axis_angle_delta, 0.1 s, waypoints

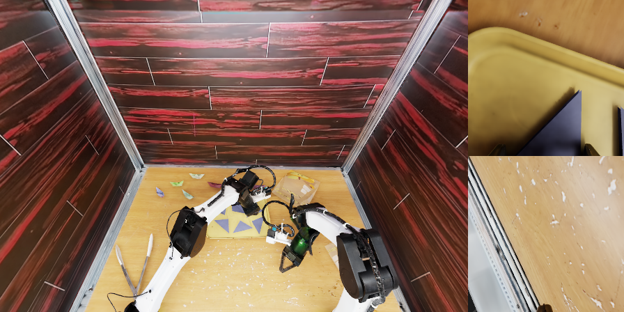R 180 -156 82, -52 50 -69, 53 -44 -72, 0. L 453 -62 18, 15 -37 -92, -91 -41 1, 47. Camera -57 -1 888, 70 4 -71, 4 -100 -1

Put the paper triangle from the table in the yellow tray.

right position: -0.1 0.0 0.1; rotation: 0.46 0.88 0.07 0.2
left position: 0.0 0.0 0.0; rotation: 0.15 0.74 -0.65 0.3; gripper: 3.7
